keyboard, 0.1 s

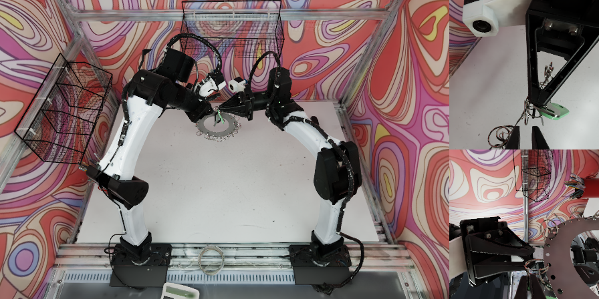R -16 573 547, -98 0 -21, 1 100 -2, 2. L -60 567 534, 50 77 39, 53 8 -84, 10. Camera 937, -2 83 56, 100 2 0

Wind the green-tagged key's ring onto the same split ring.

R> x2 L> d1 f1 w1 x1
